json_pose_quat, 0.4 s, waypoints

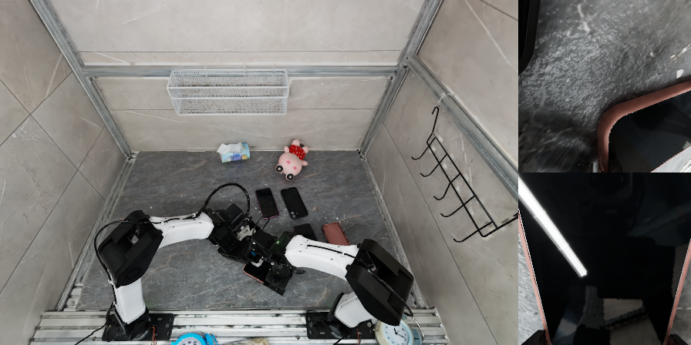R 135 -133 24, -2 -3 -100, 87 -49 -1, 71. L 199 -10 18, -25 -45 -86, -40 -76 51, 12. Camera -117 -57 888, 64 -1 -77, -1 -100 0
{"right": {"position": [0.135, -0.133, 0.024], "rotation": [0.006, 0.864, 0.504, -0.016], "gripper": 0.071}, "left": {"position": [0.199, -0.010, 0.018], "rotation": [0.257, 0.935, -0.233, -0.067], "gripper": 0.012}}

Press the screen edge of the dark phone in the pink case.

{"right": {"position": [0.135, -0.135, 0.004], "rotation": [0.011, 0.864, 0.504, -0.017]}, "left": {"position": [0.201, -0.003, 0.033], "rotation": [0.250, 0.937, -0.233, -0.071], "gripper": 0.011}}
